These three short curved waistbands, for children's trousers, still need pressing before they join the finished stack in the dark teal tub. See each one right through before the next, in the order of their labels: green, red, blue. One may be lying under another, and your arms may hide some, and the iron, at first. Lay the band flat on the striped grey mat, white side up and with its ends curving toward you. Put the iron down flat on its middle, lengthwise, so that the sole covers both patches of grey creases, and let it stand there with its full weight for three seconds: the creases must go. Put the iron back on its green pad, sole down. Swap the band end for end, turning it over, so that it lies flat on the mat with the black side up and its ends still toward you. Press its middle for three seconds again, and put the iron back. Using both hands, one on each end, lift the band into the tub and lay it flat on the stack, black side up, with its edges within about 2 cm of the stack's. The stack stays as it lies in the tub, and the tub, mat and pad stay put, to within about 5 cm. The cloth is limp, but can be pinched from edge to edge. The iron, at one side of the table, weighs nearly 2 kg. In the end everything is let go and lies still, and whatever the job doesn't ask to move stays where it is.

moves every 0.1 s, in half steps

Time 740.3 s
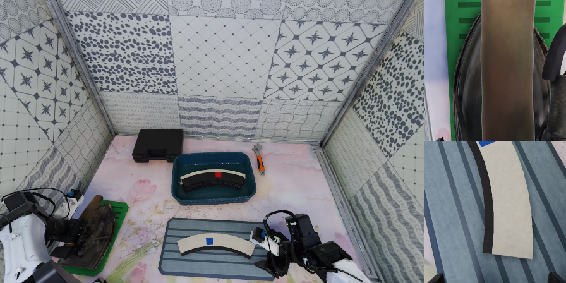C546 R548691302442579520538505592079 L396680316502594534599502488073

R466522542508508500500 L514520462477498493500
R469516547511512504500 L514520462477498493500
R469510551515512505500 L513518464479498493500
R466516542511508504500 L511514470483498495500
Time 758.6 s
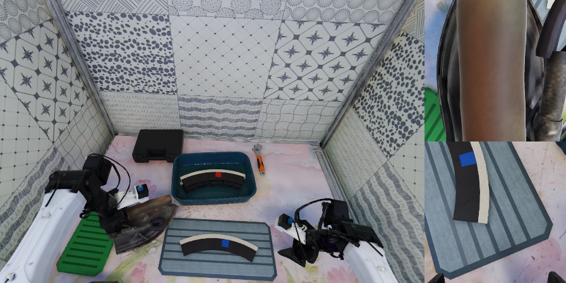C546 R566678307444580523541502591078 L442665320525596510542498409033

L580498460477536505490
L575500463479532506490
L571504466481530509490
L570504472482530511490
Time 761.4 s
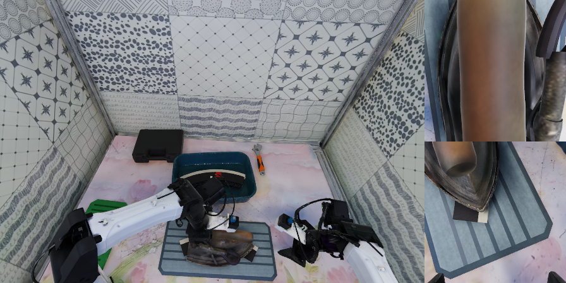C546 R566678307445580523542502591078 L505681313526596494492496400033

L482558509505500512490
L484558510504500514490
L484558510503502516490
L484558510503502516490
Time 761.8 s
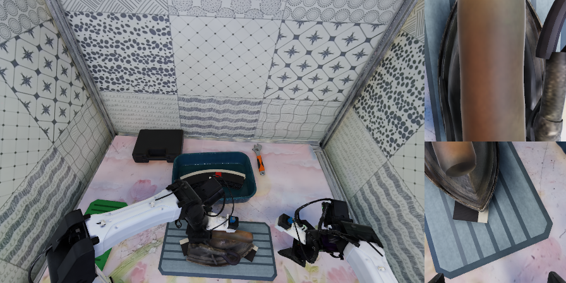C546 R566678307445580523542502591078 L505681313528596495492497400033

L484558510503502516490
L484558510503502516490
L483558507503502516490
L483556507502502515490
L482554509501502517490
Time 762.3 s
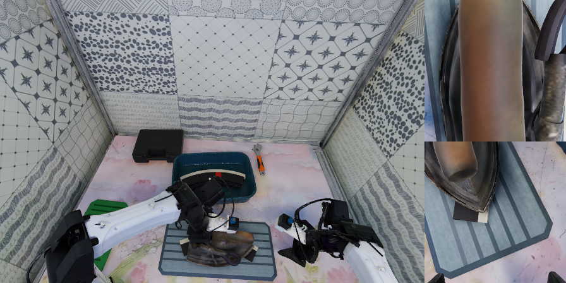C546 R566678307445580523542502591078 L506681313530595496491498400033

L479552508500500521490
L479552508500500521490
L479552508500500521490
L479552508500500521490
L479552508500500521490
L479552508500500521490
L479552508500500521490
L479552508500500521490
L479552508500500521490
L500500500500500500490
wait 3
L500502500500500500540
L500502500500500500540
L494504500499500504536
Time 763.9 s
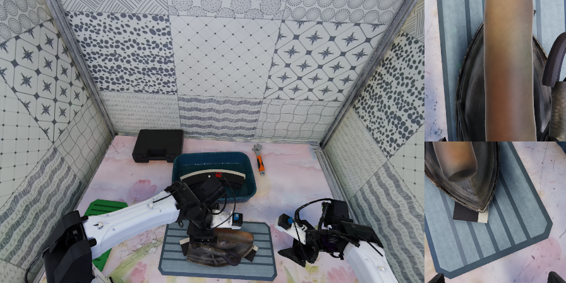C546 R566678307445580523542502591078 L513678315542591499490504401071

L457524484492498525506
L441536475487498534500
L438538472487498536500
L439538473487498534500
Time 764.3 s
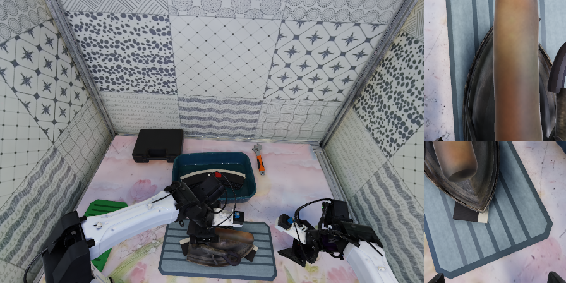C546 R566678307445580523542502591078 L513677316542591501490506401075

L444536472486498531500
L452532472485498527500
L458528474487500523500
L463520478488500526500
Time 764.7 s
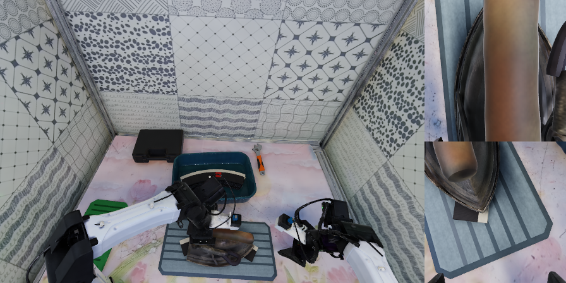C546 R566678307445580523542502591078 L510680315535594500491503400075

L466512481489500528500
L475504486493500523500
L484498491496500513500
L487498488495500509500
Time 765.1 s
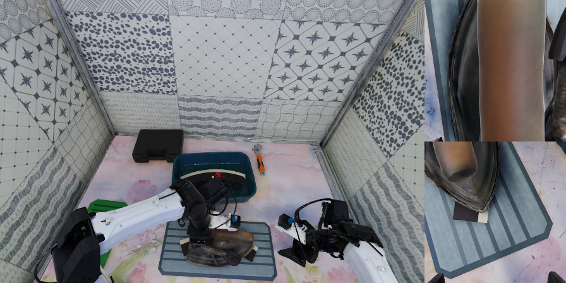C546 R566678307445580523542502591078 L506681315526597497491500400075

L491498489496500505500
L495496490
L497496491
L499496491
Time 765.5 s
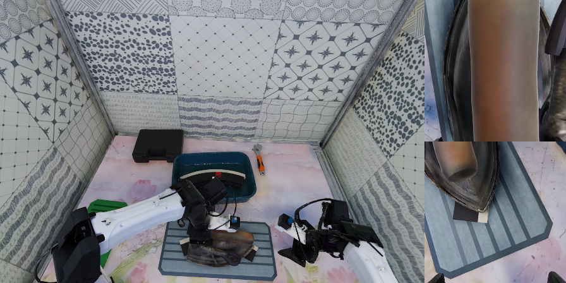C546 R566678307445580523542502591078 L506682314524597497491499400075

L500496494
L499496496
L501498498
hold
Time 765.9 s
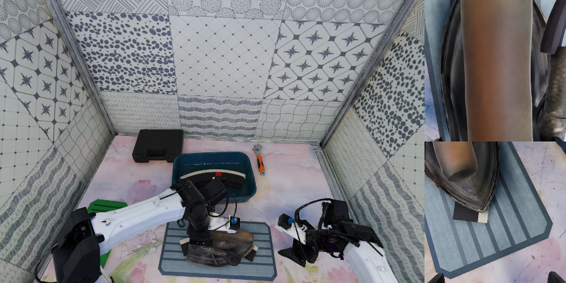C546 R566678307445580523542502591078 L505681313523597496491498400075

hold
hold
hold
hold
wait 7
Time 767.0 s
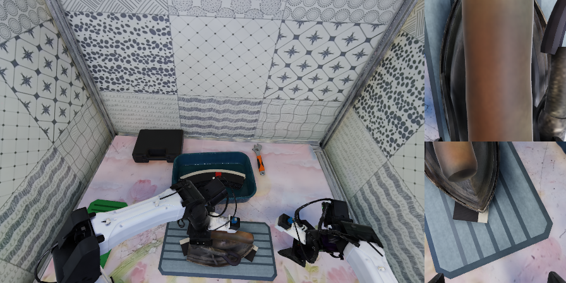C546 R566678307445580523542502591078 L505681313523597496491498400075

L500498500500500500460
L500498500500500500460
L500498500500500500460
L499498502500500500464
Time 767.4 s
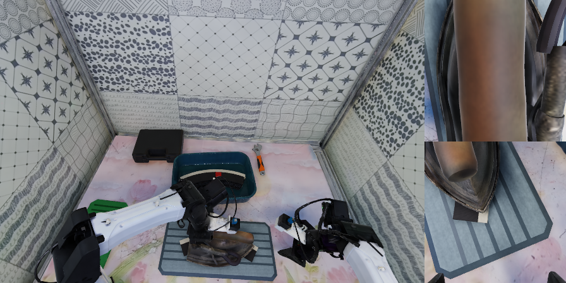C546 R566678307445580523542502591078 L505681313523597495490497401034

L499498504500498500467
L499498504500498500467
L501498503500498500467
L509476505502498492490
L517452507506500487490
L526424512508500480490
L535396515513500473490
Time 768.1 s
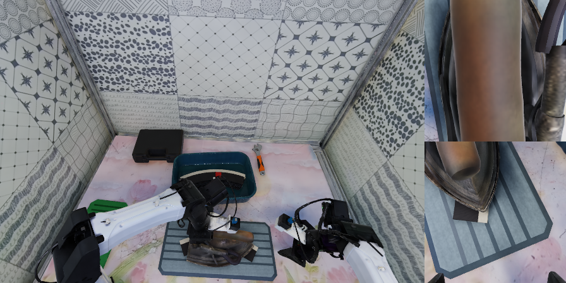C546 R566678307445580523542502591078 L505680313522597495491497400033

L535394515513500471490
L541400517514502469490
L550408522516502463490
L555410526518502462490
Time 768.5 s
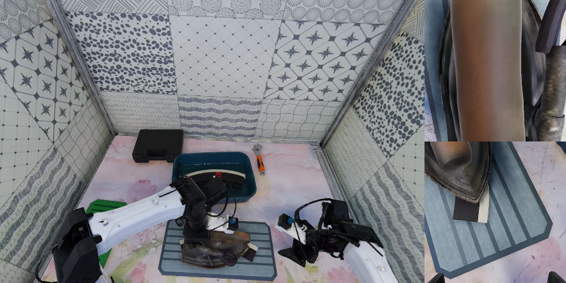C546 R566678307445580523542502591078 L502679312517598493492494400033

L557412526519504460490
L557412526519504460490
L557412526519504460490
L555416524517504459490
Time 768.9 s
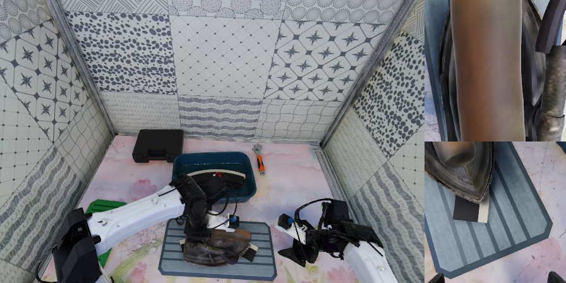C546 R566678307445580523542502591078 L503677312518598494492496400033

L550424520516504463490
L540440513512504468490
L531456508508504475490
L503476505502502486490
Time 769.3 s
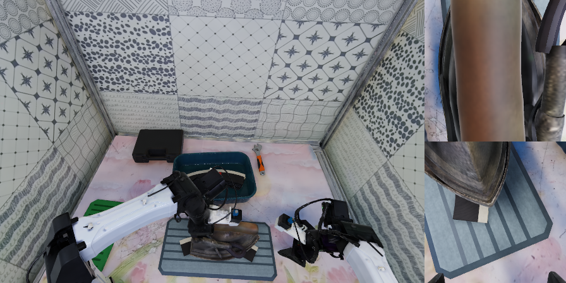C546 R566678307445580523542502591078 L507669314530596499492502400033

L477492505499498496490
L447500502495494503490
L420506502493492508490
L401514496489490513490
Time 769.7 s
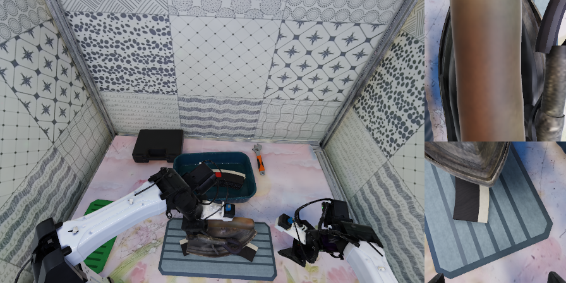C546 R566678307445580523542502591078 L503665315534594500493502400033

L393526485486492519490
L394534477481494521490
L397538474478496523490
L399538475476496522490
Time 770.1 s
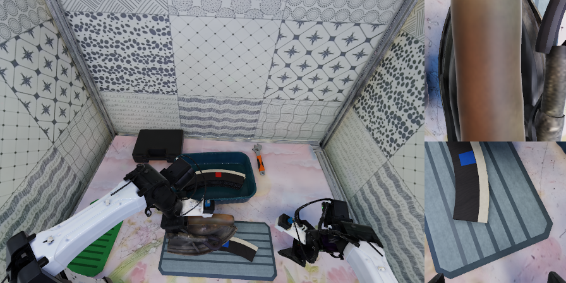C546 R566678307445580523542502591078 L486663316529596500500500400033

L401536475474496521490
L400536473473494521490
L396538470471492520490
L396540463469486518490
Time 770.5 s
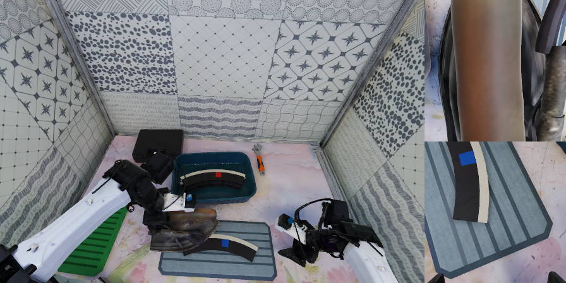C546 R566678307445580523542502591078 L474662318526597501506499400033

L394540458469478513490
L395540454467474511490
L399540456466470508490
L405540456465470506490
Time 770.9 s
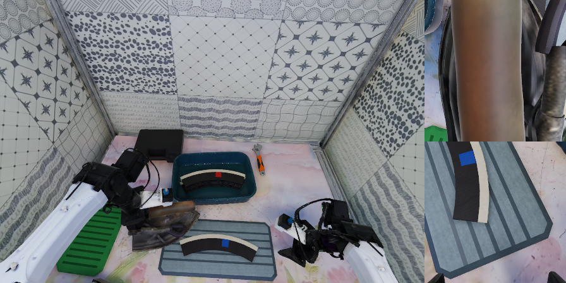C546 R566678307445580523542502591078 L456661319524597506526500403033

L411542455461468503490
L414546454461468498490
L417546451461468496490
L427550446462464494490
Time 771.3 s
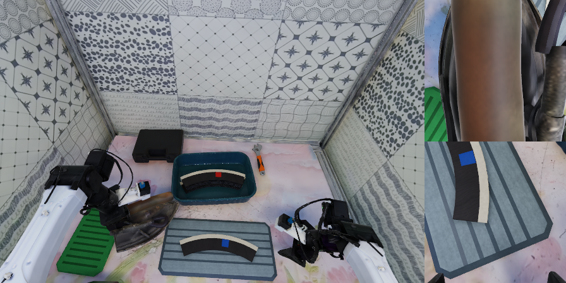C546 R566678307445580523542502591078 L439661321521597512546500411033

L436550442461462492490
L445552441461460490490
L449552442462456488490
L453556443464454487490
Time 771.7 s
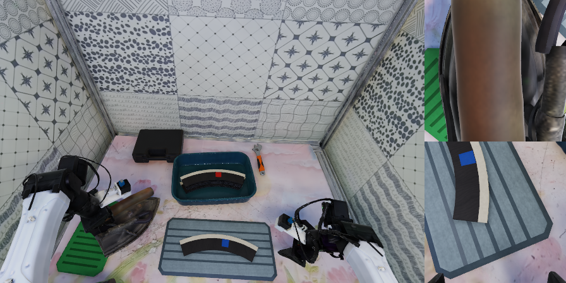C546 R566678307445580523542502591078 L428662319518597515564500423033

L454556446467450485490
L454558448469448484490
L454558452470446482490
R487506494496502492500 L457558455472446481490
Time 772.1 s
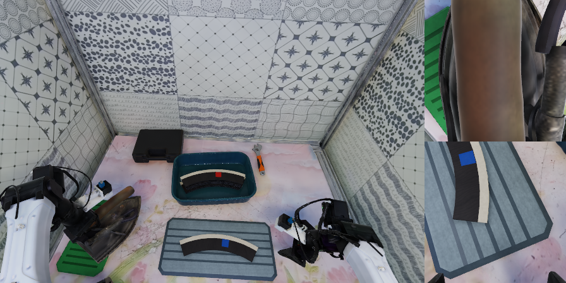C546 R566678307445580523542502591078 L417664315514597519582499443033

R472514489494504486500 L463558459474446481490
R455524484490506478500 L463558459475448480490
R451532483488514471500 L462560461475450480490
R453534489487520469500 L462564461477450478490
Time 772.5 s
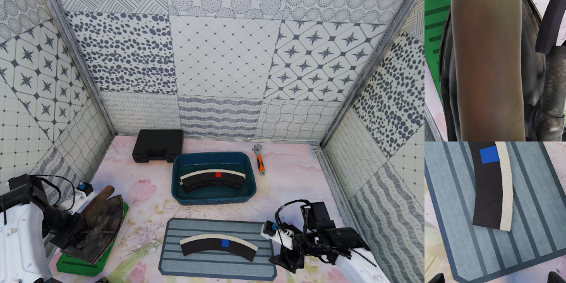C546 R558681302450585516537504593078 L407666312508597523594500466033

R455536496489526467500 L461570465477448478490
R478524510495528475500 L476592469478460476490
R497514518501528484500 L491604474476474476490
R509504524505524491500 L504610480476486476490
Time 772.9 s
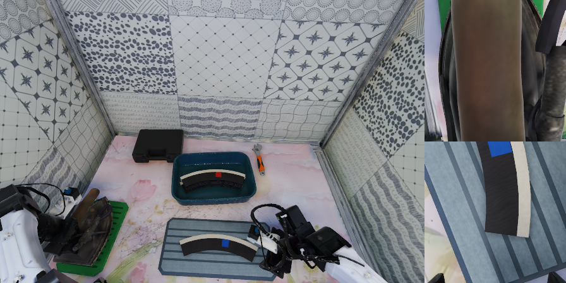C546 R551685299464592512543505590078 L399672310504597525599500487033

R508500521506514495500 L513602479476492476490
R503500516507508498500 L515590479478494476490
R500500513506504500500 L515582479481494479490
R499498510506502500500 L515576479481494479490
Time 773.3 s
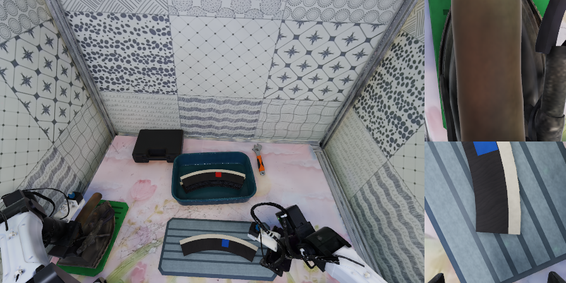C546 R552686301466593515547503588078 L399678310505597524599498488033

R498498506 L517574478479494479490
R499498504 L520572477479494479490
L520574475478494476490
L523576474478494476490
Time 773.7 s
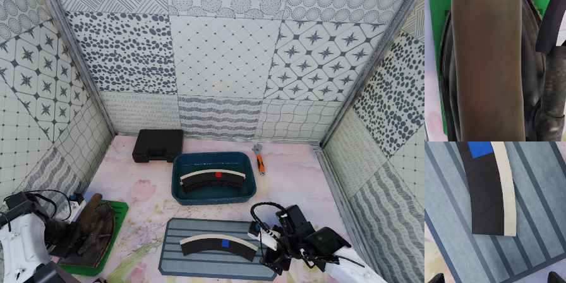C546 R552686302466592517548501588078 L398681311504597525599499488033

L524570472478494476490
L524564472478494476490
L524558472478494476490
L523556474478494476490
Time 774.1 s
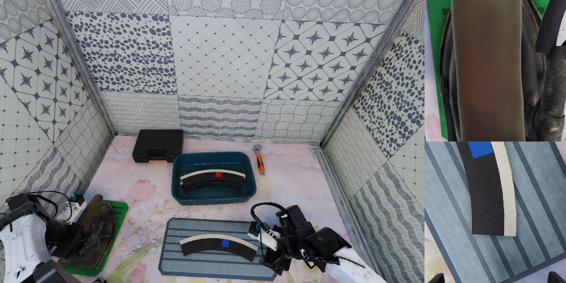C546 R552686302466592517548501588078 L398682311504597525599499488033

L524556472478496476490
L525556472478496476490
L526554470477496478490
L526554470477496478490
L526554470477496478490
L524554472477496478490
L525554472477496478490
L524554470477496478490
L524552470477496478490
L500500500500500500490
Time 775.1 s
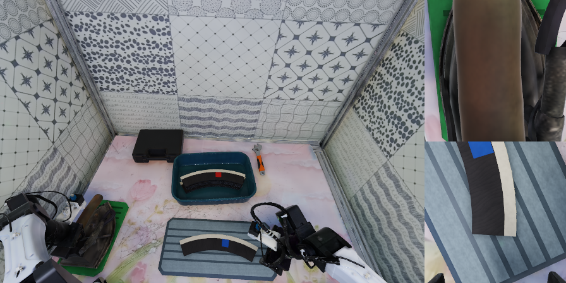C546 R552686302466592517547501588078 L398682311504597526599499488033

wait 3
L500502500498500499540
L500502500500500500540
L499502497498500499540
L508518473484498497509
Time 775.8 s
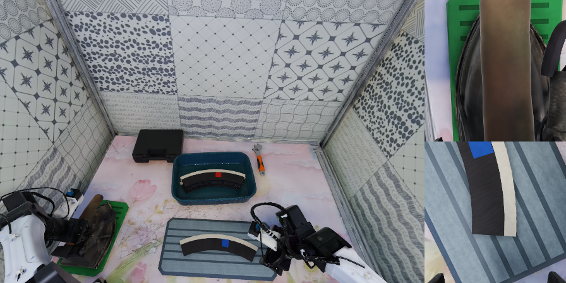C546 R552686302466592517547501588078 L396679316502593535599503488076

L514526462477498493500
L514526462477498493500
L515526465477498493500
L513522471481500494500
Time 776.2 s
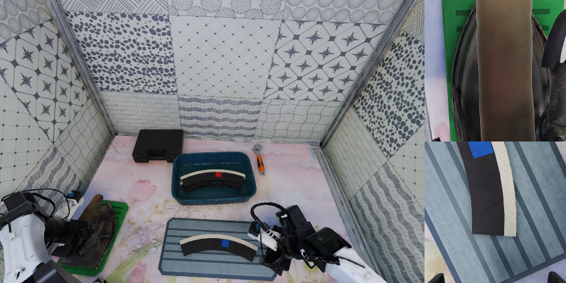C546 R552686302466592517547501588078 L397680314502595530599501488078

L511516478487500496500
L508510488493500496500
L504476487
L501444484
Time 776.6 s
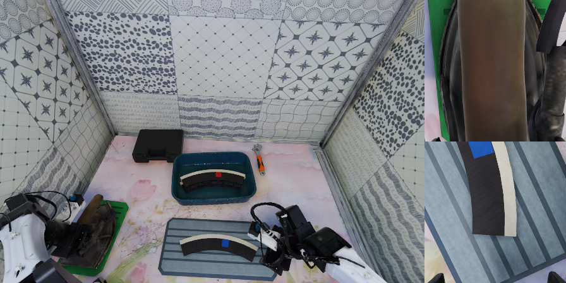C546 R552686302466592517547501588078 L398682311504597525599498489078

L498438487
L504422489505506504500
L519418485504510501500
L524410482506510502500
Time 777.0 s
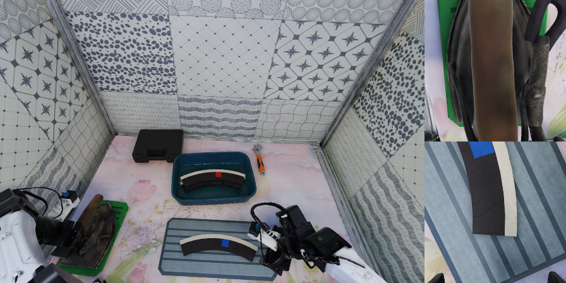C546 R552686302466592517547501588078 L398673309505597524599498489078

L543418488506518500500
L566434491507526498500
L585448495506534494500
L594452500508536494500
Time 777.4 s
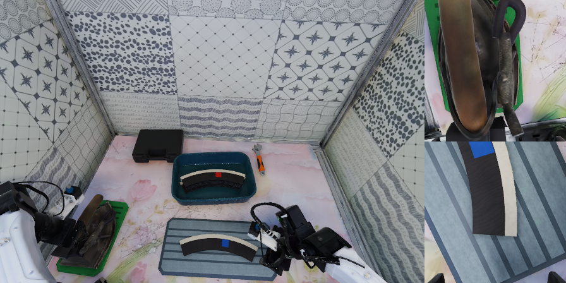C546 R552686302466592517547501588078 L406662307507597524597498477078

L595460505510534495500
L595468505510532495500
L594480507511530493500
L594488507511530491500
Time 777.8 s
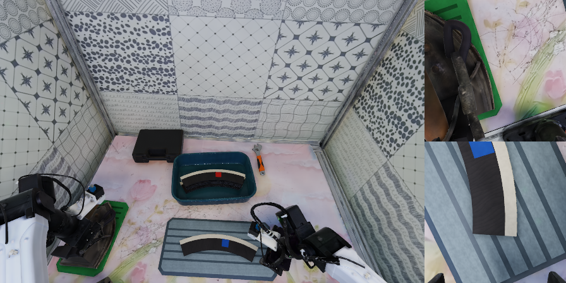C546 R552686302466592517547501588078 L421659307513596524590499456078

L593500504509530490500
L593508504508530488500
L590512507508528488500
L589512511510524488500
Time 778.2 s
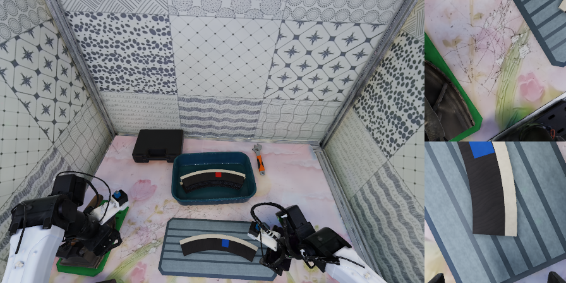C546 R552686302466592517547501588078 L436661305520596519579495439078

L587514517514524490500
L586514519514524490500
L583518522515524492500
L580522525515524492500
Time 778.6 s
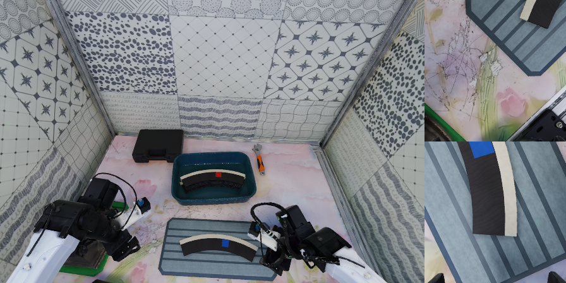C546 R552686302466592517547501588078 L450666304527595515565494424078

L580528527516522490500
L579530529516520490500
L578534531516520490500
L578538531516522490500
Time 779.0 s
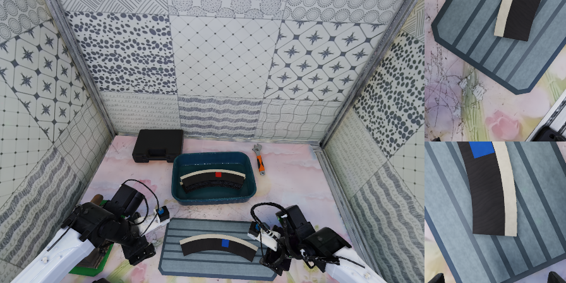C546 R552686302466592517547501588078 L461674304530595511552494415078

L572538531516520488500
L566534531516518488500
L557524531517516486500
L544510528514510488500
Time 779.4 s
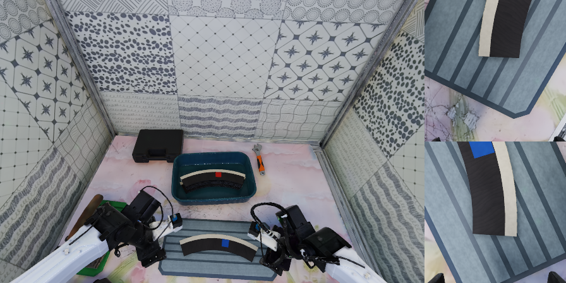C546 R552686302466592517547501588078 L468681304532594509543494410078

L540504527514510488500
L537504522512510489500
L536508518512512489500
L533506515509512490500
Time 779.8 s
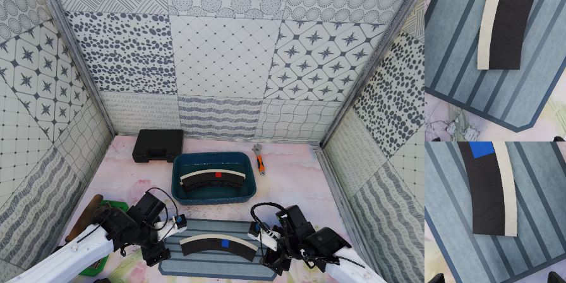C546 R552686302466592517547501588078 L471684306533594510540495408078

L533504515509512490500
L533502515509512490500
L532504512509512490500
L532502512509512490500
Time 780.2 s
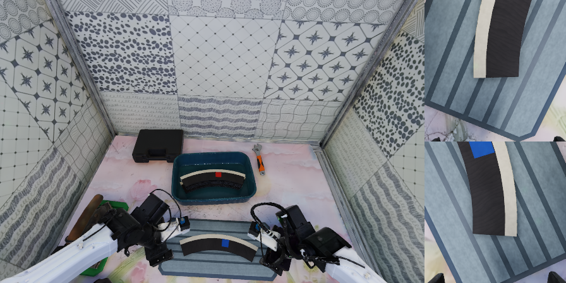C546 R552686302466592517547501588078 L473686306534594509537496407078

L527498513507510490500
L523494513507508490500
L519492512507506490500
L518490510507506490500
